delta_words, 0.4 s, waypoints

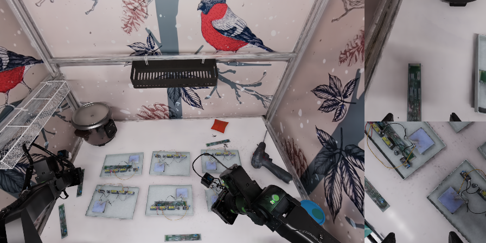R 115 633 230, -34 88 32, 62 -4 78, 47. L -481 719 388, -16 75 64, 97 0 24, 46. Camera 807, -1 71 70, 100 1 0

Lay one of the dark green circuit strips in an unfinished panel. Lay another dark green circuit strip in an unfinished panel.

R left 46 down 45 near 27 tipnear 1 ccw 18 tipright 1 close 1 L left 16 down 47 away 11 tipaway 3 ccw 1 close 1
